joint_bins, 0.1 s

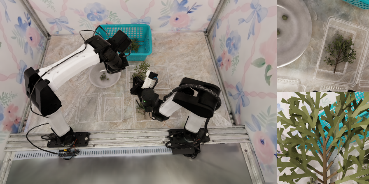R joints 60 97 20 72 40 43, 278 -43 136, 94 34 -8, 21 -74 -63, 7. L joints -45 102 98 -65 -10 -61, 307 33 191, 35 -14 -93, 25 -94 23, 12. Camera -169 -39 838, 46 -2 -89, -4 -100 0

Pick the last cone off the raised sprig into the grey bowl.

128 128 128 128 128 128 0 136 125 120 134 131 140 0
